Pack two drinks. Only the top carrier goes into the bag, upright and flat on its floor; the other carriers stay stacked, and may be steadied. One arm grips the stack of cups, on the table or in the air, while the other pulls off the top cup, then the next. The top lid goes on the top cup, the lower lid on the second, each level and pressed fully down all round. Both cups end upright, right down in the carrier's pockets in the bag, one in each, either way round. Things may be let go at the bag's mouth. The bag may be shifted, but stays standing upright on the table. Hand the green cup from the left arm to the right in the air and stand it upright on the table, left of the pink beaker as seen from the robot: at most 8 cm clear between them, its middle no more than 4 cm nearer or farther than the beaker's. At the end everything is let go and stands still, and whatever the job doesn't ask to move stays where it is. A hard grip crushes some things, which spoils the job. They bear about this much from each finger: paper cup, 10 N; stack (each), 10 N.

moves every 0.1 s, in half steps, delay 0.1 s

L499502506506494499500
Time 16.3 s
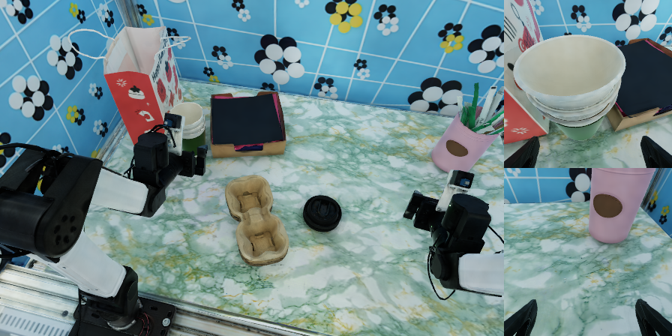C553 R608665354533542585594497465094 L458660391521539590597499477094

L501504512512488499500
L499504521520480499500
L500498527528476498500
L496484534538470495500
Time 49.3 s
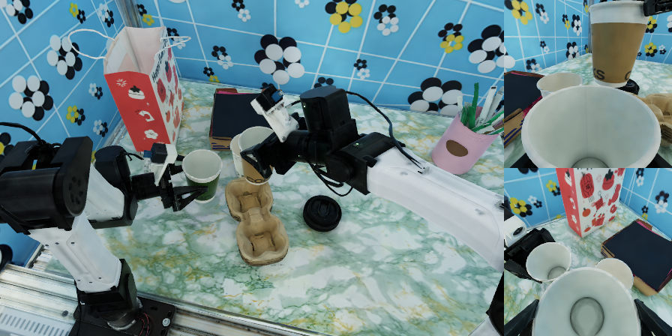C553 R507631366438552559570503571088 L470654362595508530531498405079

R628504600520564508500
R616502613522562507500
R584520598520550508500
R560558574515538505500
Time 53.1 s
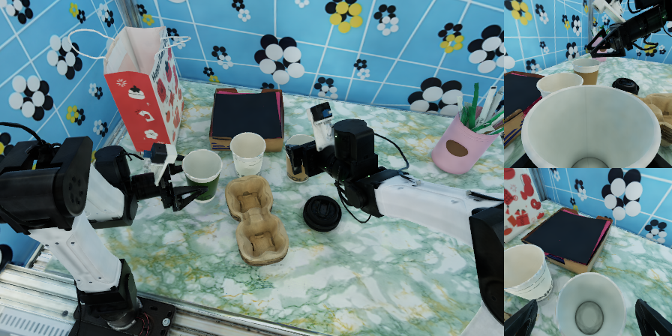C553 R526644380460543581590501544094 L470654362595508530530499405079

R333460444498436499500
R334466446498434499500
R338482447495434495500
R339492445494434493500
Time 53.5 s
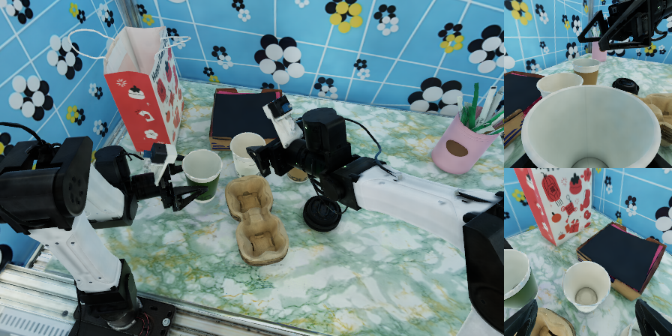C553 R500636374436540565572500570094 L470654362595508530530499405079

R343492442494434493500
R348492439495436495500
R381512447495450495500
R410532455493462496500
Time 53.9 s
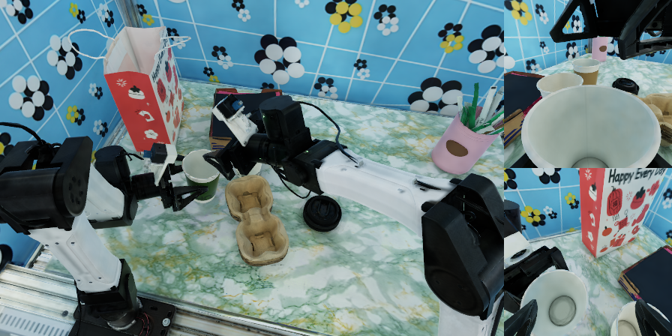C553 R475633368420540544548500588094 L470654362595508530530499405079

R445548466492478494500
R464546478492486494500
R478526485497492497500
R485506487500492498500
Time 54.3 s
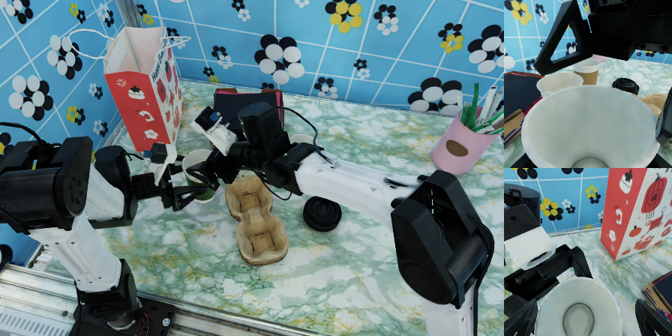C553 R470641366418544537542502591094 L470654362595508530530499405079

R487496487500492500500
R487494489500494500500
R487496489500494500500
R487496489500494500500
R487496489
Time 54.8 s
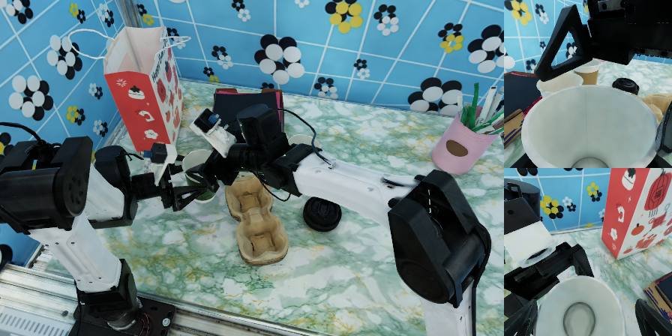C553 R469640365418544537541501591094 L470654362595508530530499405079

R492498492
R497504495
R500508498
R502508500
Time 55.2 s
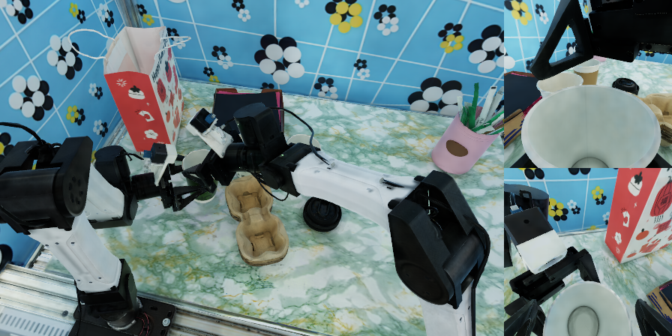C553 R468640364417543535539501592094 L470654362595508530530499405079

R502504501
R500500502
hold
hold
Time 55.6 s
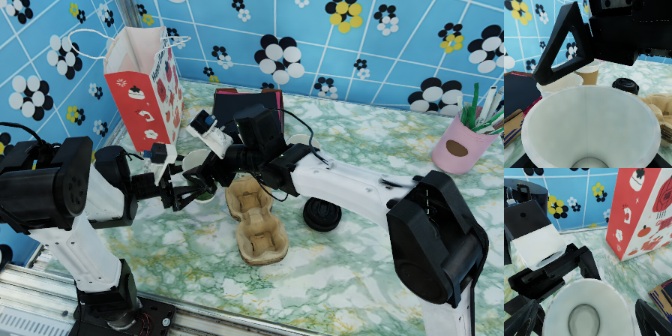C553 R468640364417544534539501592094 L470654362595508530530499405079

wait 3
R504502501499500506500
R507504503496500511500
R509508502494500518500
R513514501493500522500
R511518502494502518500
R509516504497502513500
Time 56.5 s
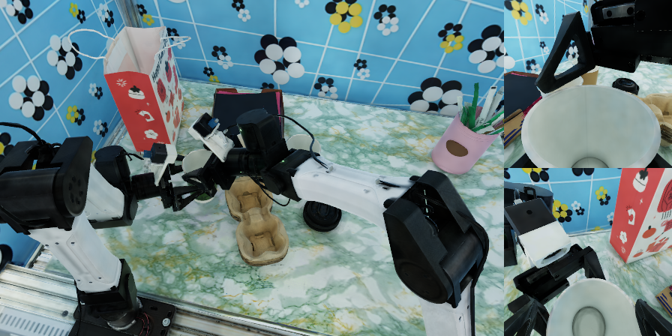C553 R468643363414539532537507592094 L470654362595508530530499405079

R503512505498502511500
R503520503497502507500
R507522503
R508520500
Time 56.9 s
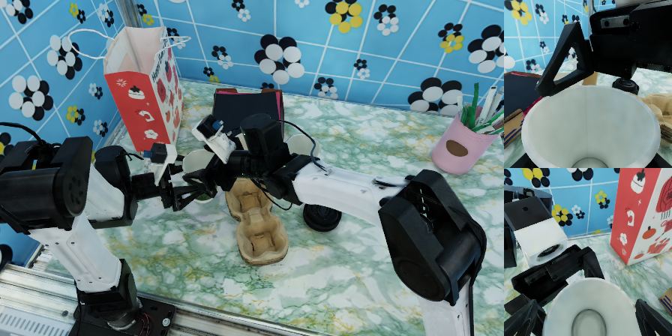C553 R467643363412536532537507593094 L470654362595508530530499405079

R510520500
R510520500
R510518500
R510520500
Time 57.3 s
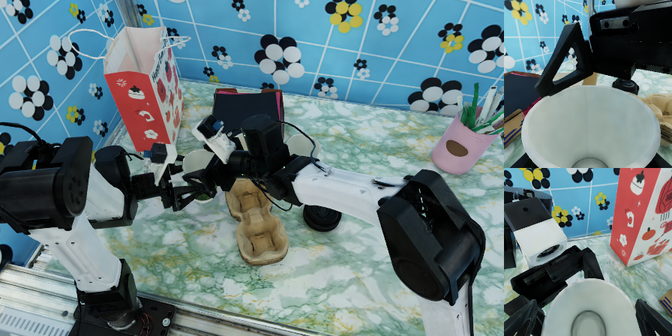C553 R467643363412534533537507593094 L470654362595508530530499405079

R508518500
R508518500493502497500
R506518499495502497500
R506516499495502497500
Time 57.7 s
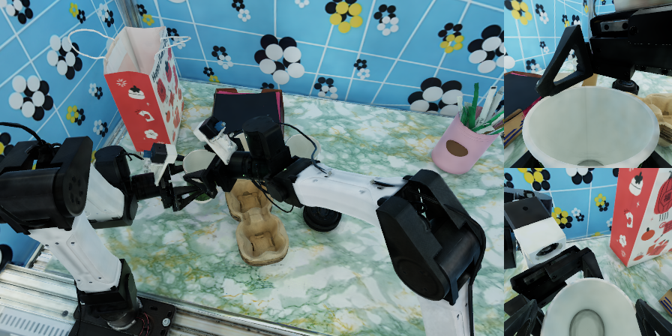C553 R468643364412533533537507592094 L470654362595508530530498405079

R504514499
R501510498
R501510498
R501510498
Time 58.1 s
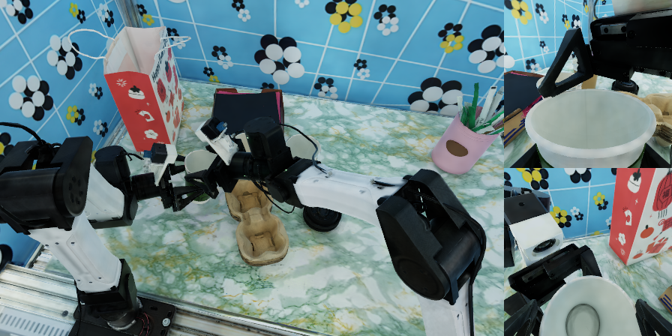C553 R468644364412534533538508592094 L470654362595508530530498405078

R501508498
R501508498
R502506500
R502504500
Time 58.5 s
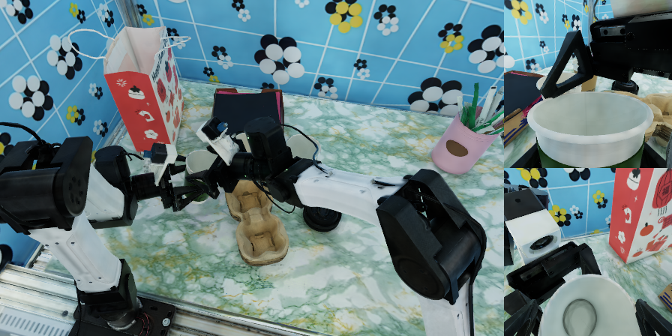C553 R469644364412535533538509592094 L470654362595508530530498405078

hold
hold
hold
R498496500
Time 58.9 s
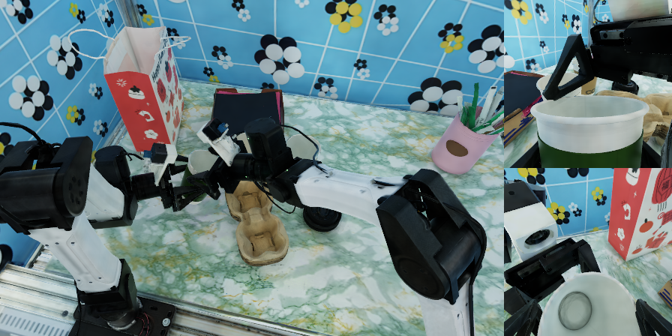C553 R469646364413536534539509592094 L470654362595508530530498405078

R498494500
R498494500
R498494500
R498482500
R498470500
R507460504492492500500
R518450508484486502500
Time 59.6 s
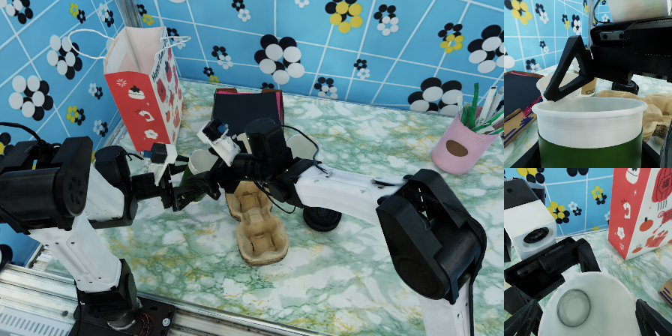C553 R469646364413538533539510591094 L470654362595508530530498405078

R524444507476480503500
R528444508475476506500
R524454505475476506500
R516468496475474506500
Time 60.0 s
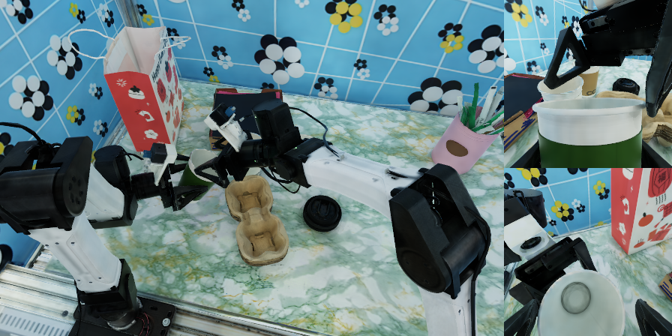C553 R474641367412541522533523592094 L470654362595507530530500405078

R501486487482478504500
R490496482491484504500
R482496484499488506500
R476490487506490509500
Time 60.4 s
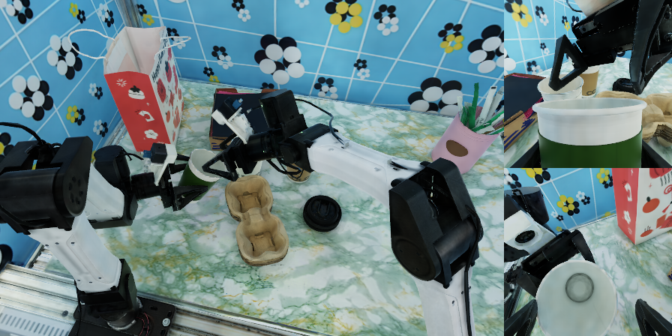C553 R476644367411545513529533590094 L470654362595507530530500405078

R477482491508492508500
R480478492510492508500
R483474496510492510500
R485472497510494510500
